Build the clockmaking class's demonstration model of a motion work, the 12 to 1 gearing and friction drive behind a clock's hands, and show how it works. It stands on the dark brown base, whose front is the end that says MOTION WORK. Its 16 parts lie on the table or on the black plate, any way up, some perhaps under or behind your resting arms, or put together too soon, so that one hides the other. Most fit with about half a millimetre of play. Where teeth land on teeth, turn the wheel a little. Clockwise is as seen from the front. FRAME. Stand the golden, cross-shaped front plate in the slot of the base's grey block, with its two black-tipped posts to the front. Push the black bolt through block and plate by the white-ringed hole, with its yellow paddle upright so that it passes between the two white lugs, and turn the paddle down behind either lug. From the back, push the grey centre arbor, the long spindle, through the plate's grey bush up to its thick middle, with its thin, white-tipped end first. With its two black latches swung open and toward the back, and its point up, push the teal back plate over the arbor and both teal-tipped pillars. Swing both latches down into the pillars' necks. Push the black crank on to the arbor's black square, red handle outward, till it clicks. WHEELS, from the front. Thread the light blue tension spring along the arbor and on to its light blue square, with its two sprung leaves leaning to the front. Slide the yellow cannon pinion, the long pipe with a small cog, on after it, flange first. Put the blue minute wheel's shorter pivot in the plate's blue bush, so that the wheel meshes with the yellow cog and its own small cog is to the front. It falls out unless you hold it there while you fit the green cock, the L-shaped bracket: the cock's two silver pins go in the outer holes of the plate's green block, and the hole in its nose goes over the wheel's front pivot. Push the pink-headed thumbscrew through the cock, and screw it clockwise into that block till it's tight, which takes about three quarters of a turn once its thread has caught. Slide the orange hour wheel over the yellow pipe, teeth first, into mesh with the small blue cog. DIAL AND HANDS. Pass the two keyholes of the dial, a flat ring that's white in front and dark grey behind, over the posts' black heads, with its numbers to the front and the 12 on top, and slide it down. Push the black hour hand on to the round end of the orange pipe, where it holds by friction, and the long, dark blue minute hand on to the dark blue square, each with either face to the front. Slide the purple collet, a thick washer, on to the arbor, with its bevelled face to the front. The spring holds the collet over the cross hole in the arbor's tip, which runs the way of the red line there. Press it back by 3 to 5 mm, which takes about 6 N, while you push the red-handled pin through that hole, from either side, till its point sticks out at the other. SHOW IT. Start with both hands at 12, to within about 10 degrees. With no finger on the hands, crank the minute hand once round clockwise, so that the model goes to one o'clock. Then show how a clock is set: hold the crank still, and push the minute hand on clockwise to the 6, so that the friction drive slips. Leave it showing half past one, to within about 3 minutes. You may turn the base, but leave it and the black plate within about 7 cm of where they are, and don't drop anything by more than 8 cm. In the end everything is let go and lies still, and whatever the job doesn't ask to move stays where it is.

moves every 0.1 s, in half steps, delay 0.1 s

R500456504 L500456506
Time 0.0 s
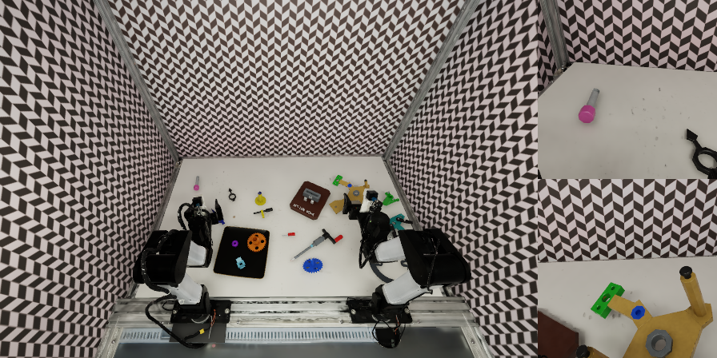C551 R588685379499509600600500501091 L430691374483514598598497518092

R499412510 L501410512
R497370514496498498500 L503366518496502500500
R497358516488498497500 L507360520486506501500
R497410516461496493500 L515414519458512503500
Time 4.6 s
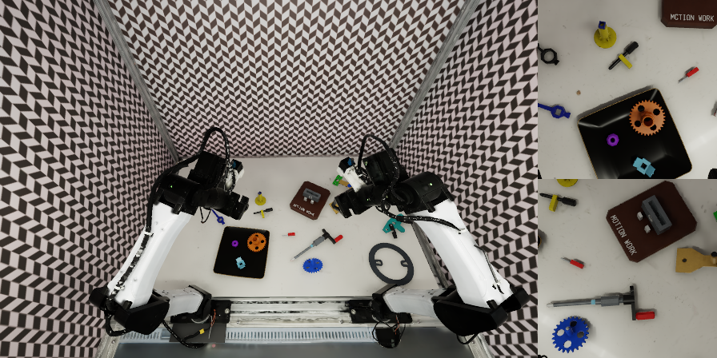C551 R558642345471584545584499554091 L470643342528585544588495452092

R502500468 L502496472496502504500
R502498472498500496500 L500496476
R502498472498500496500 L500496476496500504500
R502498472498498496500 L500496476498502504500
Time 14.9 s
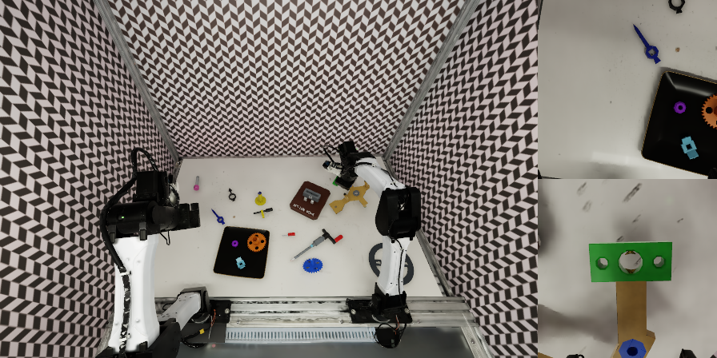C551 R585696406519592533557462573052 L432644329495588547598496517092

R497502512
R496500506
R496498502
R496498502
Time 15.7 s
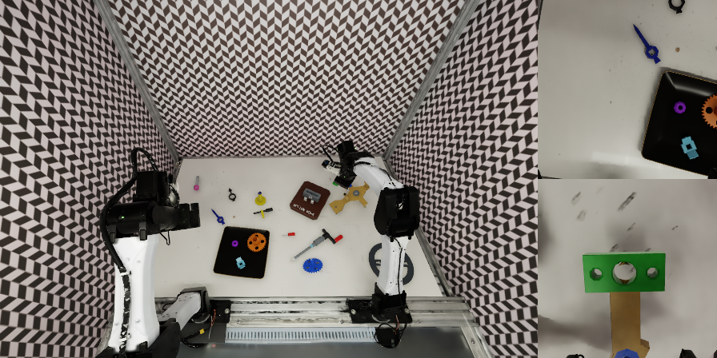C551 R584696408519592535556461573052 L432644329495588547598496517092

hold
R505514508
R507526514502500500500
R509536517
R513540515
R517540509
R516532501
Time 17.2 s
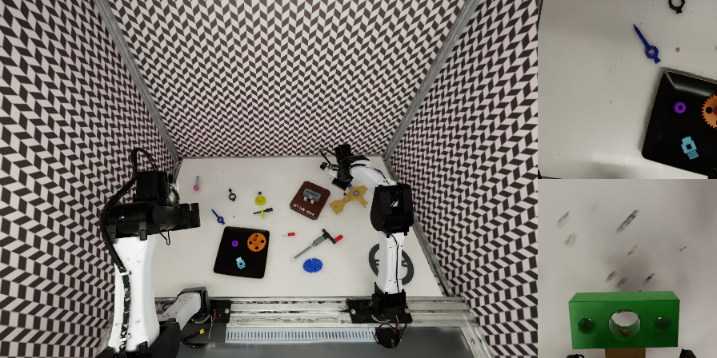C551 R585704412519591536555459573052 L432644329495588547598496517092

R515518491494502500500
R515518491494502500500
R513516491
R511516491
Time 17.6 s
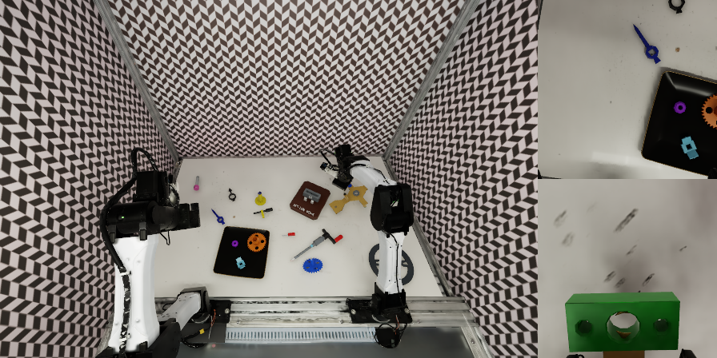C551 R585705412520591536555460573052 L432644329495588547598496517092

R505514492
R501510492
R498506494
R498502496
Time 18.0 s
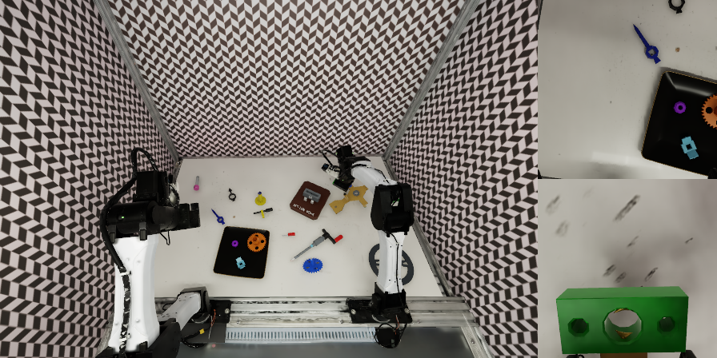C551 R587706411520592534556461573052 L432644329495588547598496517092

hold
hold
R500498498500500500460
R498498498500500500460
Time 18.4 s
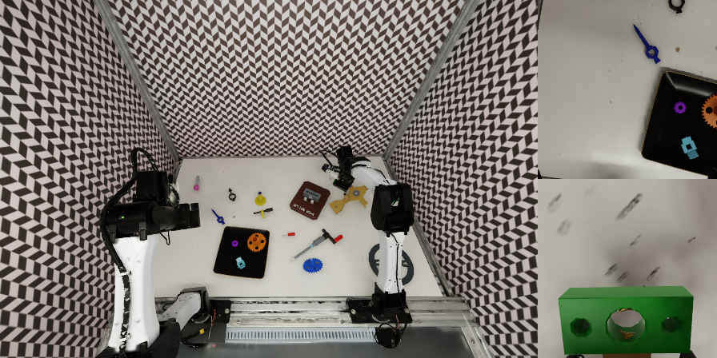C551 R587707411520592534556461573033 L432644329495588547598496517092

R498498500500500500467
R500498500500500500481
R500498500500500500481
R500498500500500500481
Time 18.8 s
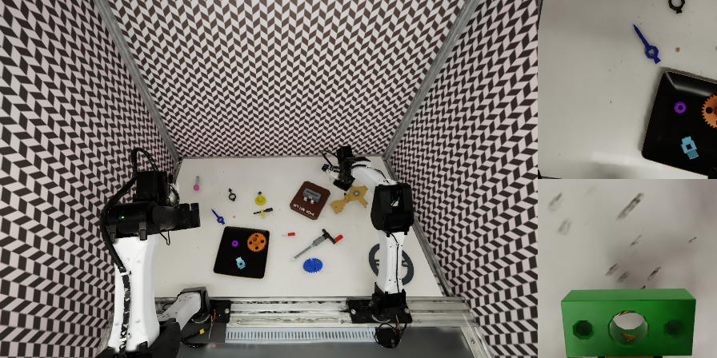C551 R587707411520592533556461574020 L432644329495588547598496517092

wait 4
R500474500
R500452500
R481422511509490491490
R462394525521480484490
R448386530528472476490
R432372531534466470490
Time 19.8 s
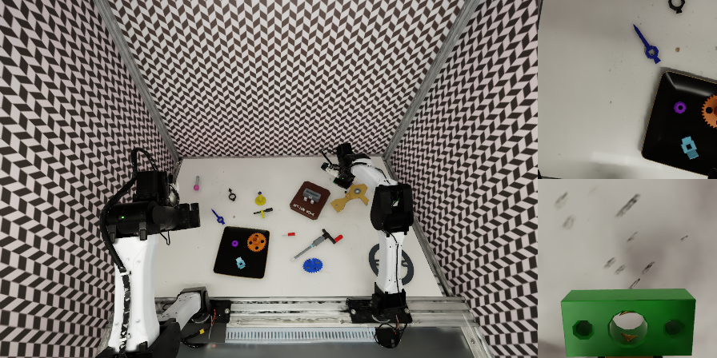C551 R585703411522592533551460576020 L432644329495588547598496517092

R426358535542464467490
R431348539548466467490
R434348537552470468490
R436354533552472466490
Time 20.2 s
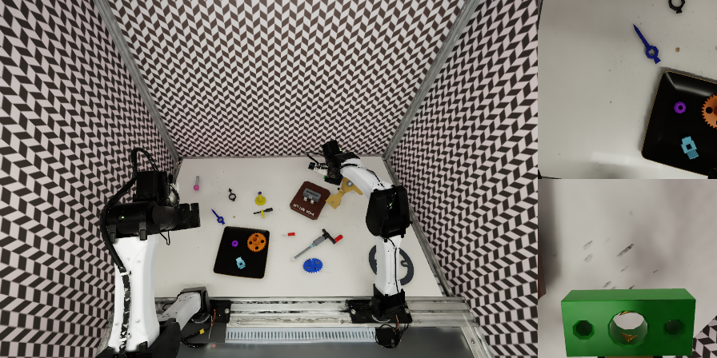C551 R572691413525584547529447580020 L432644329495588547598496517092

R434368529552474466490
R432378525552474466490
R429388523554476466490
R429390523558480466490
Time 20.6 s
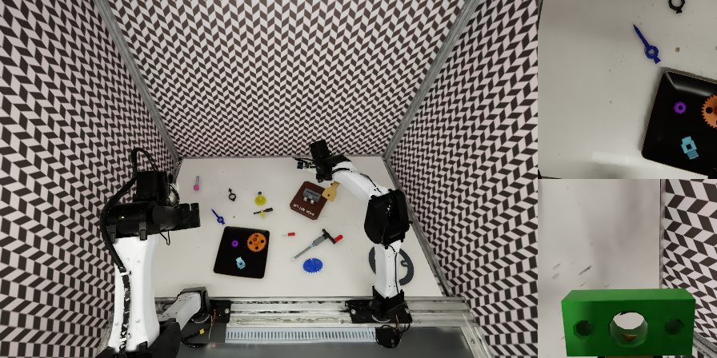C551 R558680416528569566502430572020 L432644329495588547598496517092

R427392521562482468490
R425394519564484469490
R426398509566488471490
R426400501568492473490
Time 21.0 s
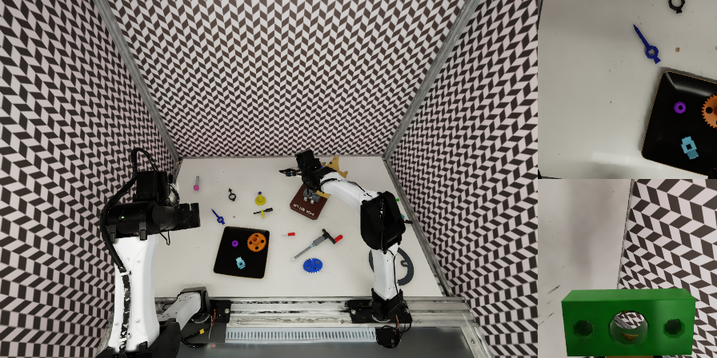C551 R545678416528551581478421557020 L432644329495588547598496517092

R435408487567498477490
R446412478563502484490
R462420475557506488490
R479428481548510495490
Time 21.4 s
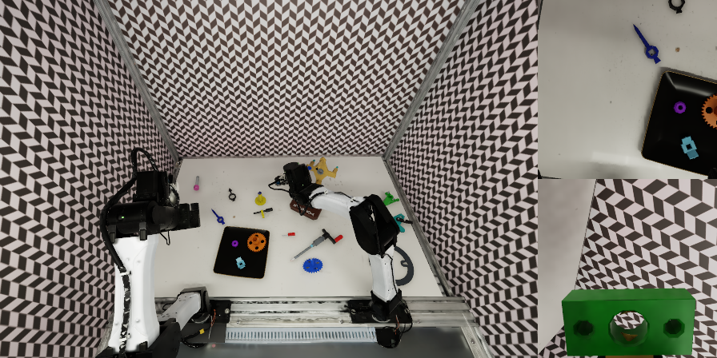C551 R533676412527529592462416538020 L432644329495588547598496517092

R491444491538510501490
R498464496528510504490
R502482496520508505490
R500492494516508505490
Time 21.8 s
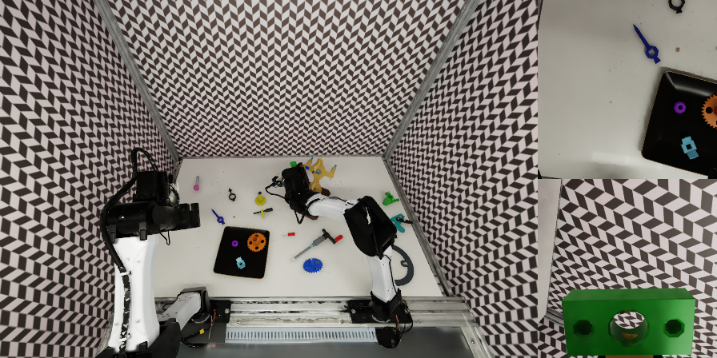C551 R532673411529519594460413530020 L432644329495588547598496517092

R498492494515506507490
R496492494515506507490
R495492492515504507490
R495492492515504507490
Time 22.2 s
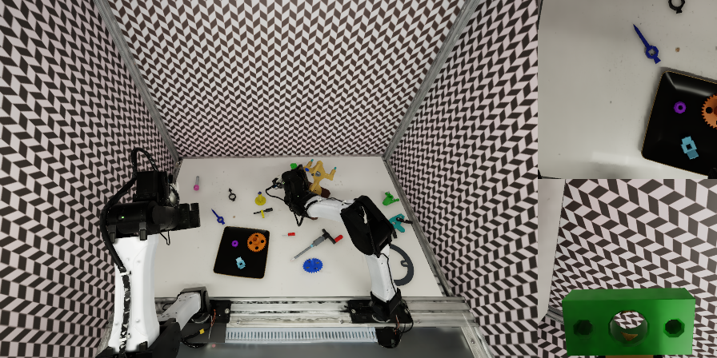C551 R532676411530517594460413529020 L432644329495588547598496517092

R495488492515504507490
R496480494513504507490
R496476494513504507490
R496474496513504507490
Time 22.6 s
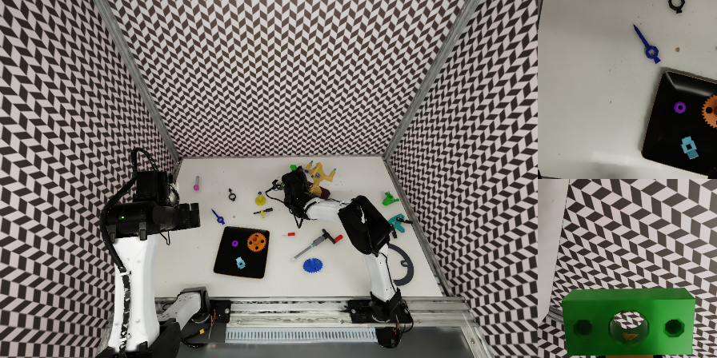C551 R532677410530517594459413529020 L432644329495588547598496517092

R496476496513504507490
R496476496513504507490
R496478496511504507490
R498486498508502505490
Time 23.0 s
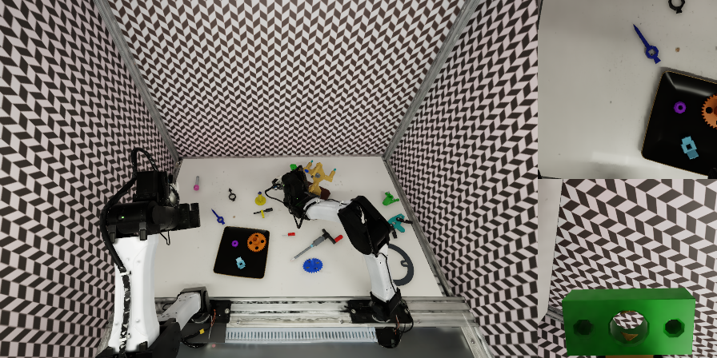C551 R532675410531515594461412527020 L432644329495588547598496517092

R500490500504502504490
R502496500
hold
hold
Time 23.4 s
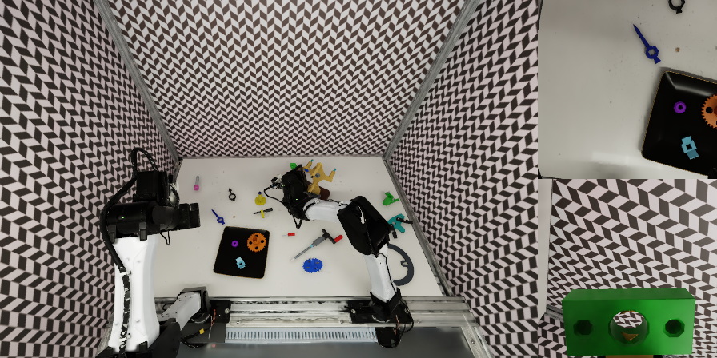C551 R532674410532512594462411524020 L432644329495588547598496517092

hold
R498504500
R498508498
R496512498
R494516498
R494514498
R496510498
R498504498
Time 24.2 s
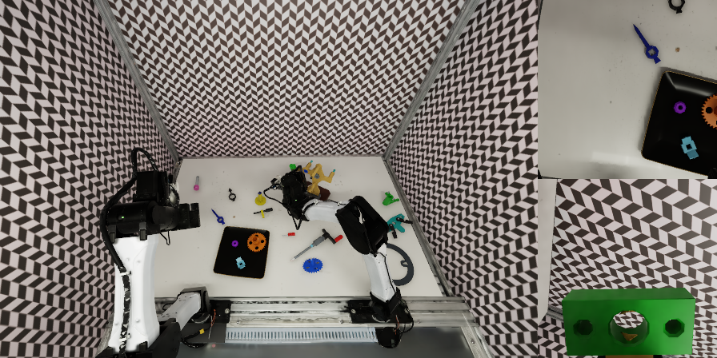C551 R531676410531513594462411525020 L432644329495588547598496517092

hold
hold
R500508498
R500514498
R500520496
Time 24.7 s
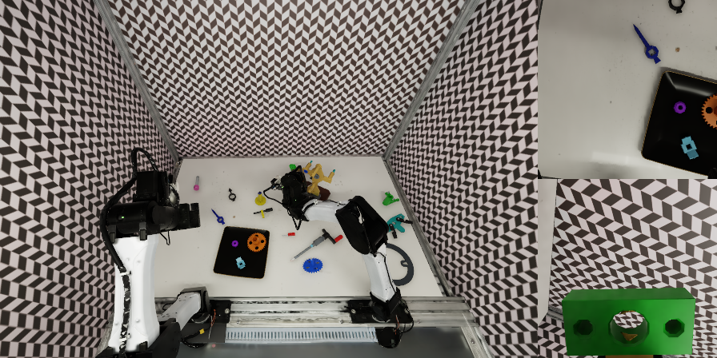C551 R531676410531513594462411525020 L432644329495588547598496517092

R498524496498500500490
R498522498
R498524498
R496524498
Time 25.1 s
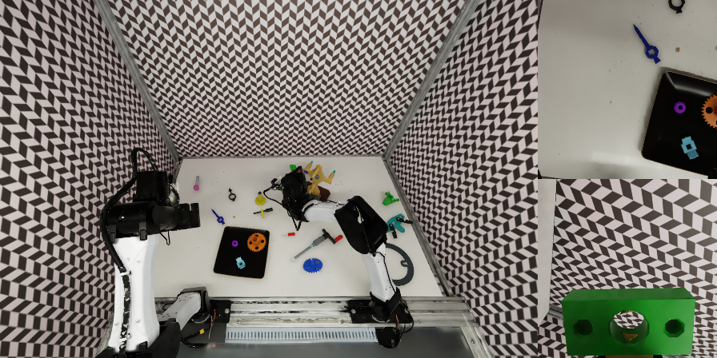C551 R532676409532512594463410524020 L432644329495588547598496517092

R496524498494498498490
R496524498494498498490
R496524498494498498490
R496524498494498498490
R496524498494498498490
R496524498494498498490
R496522498494498498490
R496522498494498498490
R498522498494498498490
R498520498
R498520498
R498520498
R498520498
R500520498
R500520498
R500520498
R500520498
R500512498
R500502498494500496490
R500492498496500498490
R500480498
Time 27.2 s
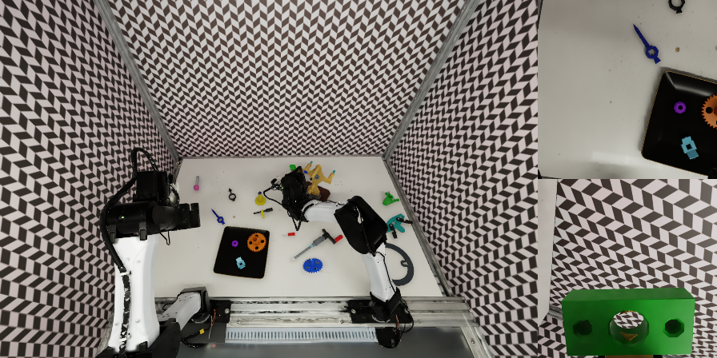C551 R531676409532512594462411524020 L432644329495588547598496517092

R502478498
R502478498
R504476498
R506476496
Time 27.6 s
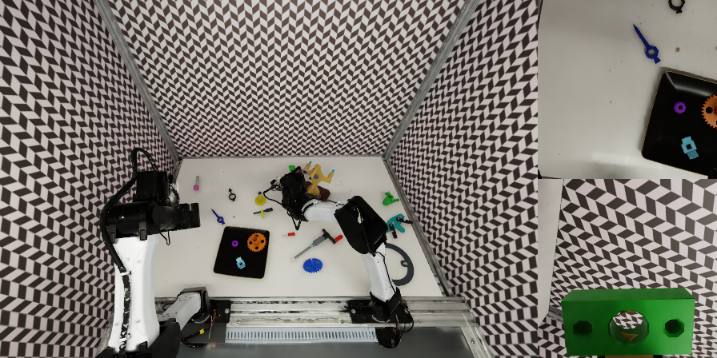C551 R531677410531514594460412526020 L432644329495588547598496517092

R506474496
R506474496
R506474498504502504490
R506476498504502504490
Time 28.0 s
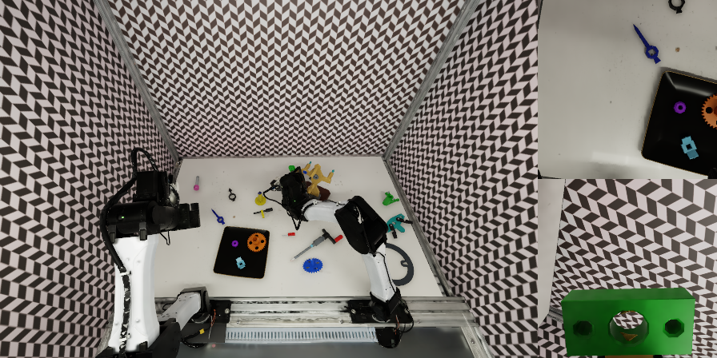C551 R531677409531514594461412526020 L432644329495588547598496517092

R504476498
R504478498
R502478498
R502480498
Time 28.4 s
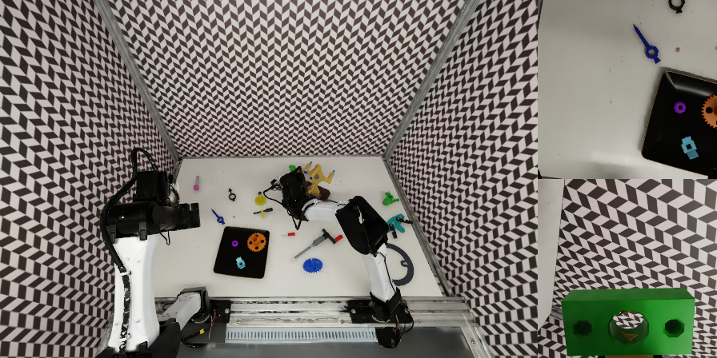C551 R531677409531515594462411527020 L432644329495588547598496517092

R500480500
R500482500
R500484502
R502484504
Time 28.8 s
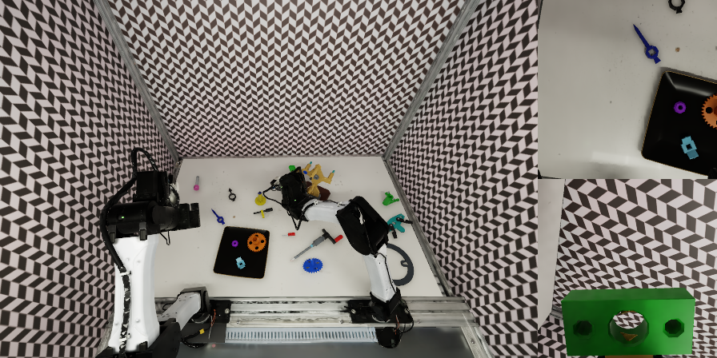C551 R531676409531515594462411527020 L432644329495588547598496517092

R504486506
R504486506
R504488504
R504492504
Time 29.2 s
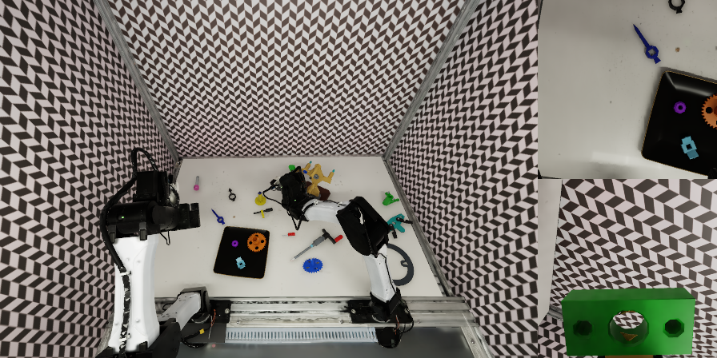C551 R530675409531514594461412526020 L432644329495588547598496517092

R504494504
R504498504
hold
hold
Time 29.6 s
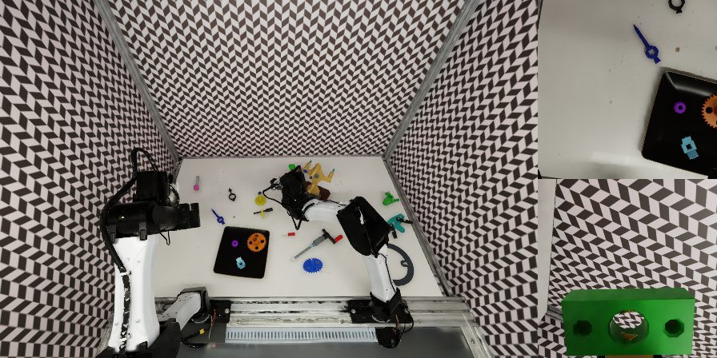C551 R530674409531513594462411525020 L432644329495588547598496517092

hold
R498504500
R498506500
R500510500
R500514502
R500514500
R500516500
